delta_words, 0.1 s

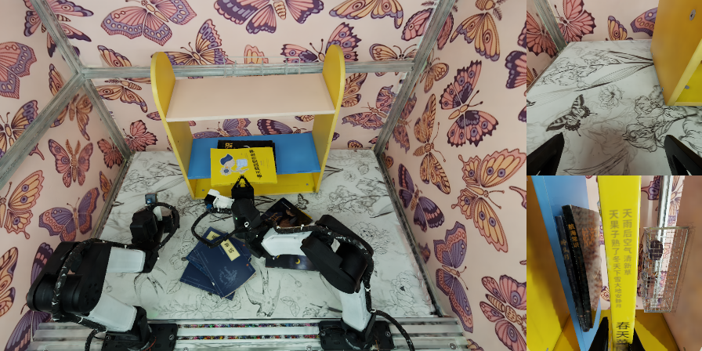R -77 667 532, -9 1 100, 3 -100 1, 13. L -374 800 505, -15 38 91, 99 9 13, 94. Camera 882, -1 77 64, 100 1 0

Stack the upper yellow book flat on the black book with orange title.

R left 4 down 15 away 40 cw 1 tipright 1 close 13 L tipaway 0
